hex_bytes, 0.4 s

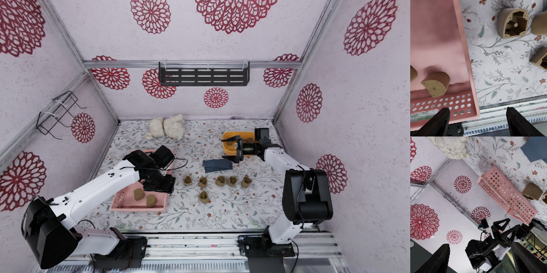R 93 606 428, -95 25 18, 5 70 -71, 72. L -179 665 253, 11 99 1, 99 -10 -13, 66. Camera 799, 0 77 64, 100 0 0

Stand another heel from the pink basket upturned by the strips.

8008008008008008002C67C559889A86B8315C53E1
